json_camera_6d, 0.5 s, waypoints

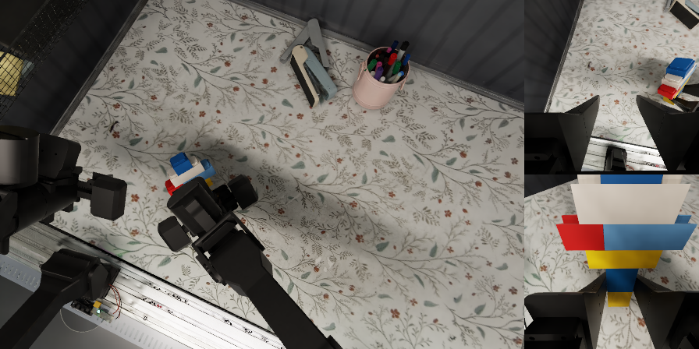R -122 51 690, -34 -30 89, 85 -51 15, 28. L -294 2 583, 12 -26 96, 97 24 -5, 54. Camera 743, 0 -27 -96
{"right": {"position": [-0.122, 0.051, 0.690], "rotation": [-0.412, -0.804, -0.429, 0.846, -0.512, 0.149], "gripper": 0.028}, "left": {"position": [-0.294, 0.002, 0.583], "rotation": [0.219, -0.935, -0.278, 0.968, 0.244, -0.055], "gripper": 0.054}}

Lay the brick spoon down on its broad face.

{"right": {"position": [-0.057, 0.130, 0.684], "rotation": [-0.554, -0.826, 0.104, 0.830, -0.537, 0.152], "gripper": 0.000}, "left": {"position": [-0.294, 0.001, 0.583], "rotation": [0.220, -0.935, -0.277, 0.968, 0.243, -0.054], "gripper": 0.054}}
